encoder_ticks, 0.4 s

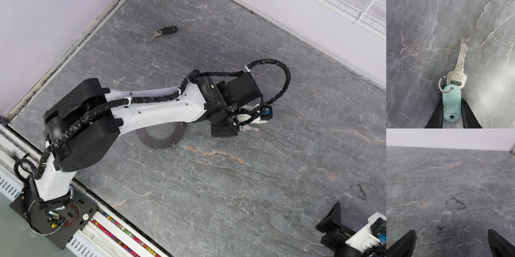R joints -4 89 20 42 -7 -4, 374 -311 62, 89 6 -45, 7 -100 1, 90. L joints -30 124 90 -37 5 24, 413 57 15, 22 -23 -95, -81 -59 -5, 21. Camera 169 7 769, 22 16 -96, 58 -81 0
2000,3056,2275,2522,1967,2003,90,1711,3456,3069,1628,2104,2319,21

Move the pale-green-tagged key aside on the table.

2000,3056,2275,2522,1967,2003,90,1663,3444,3047,1639,2008,2058,20
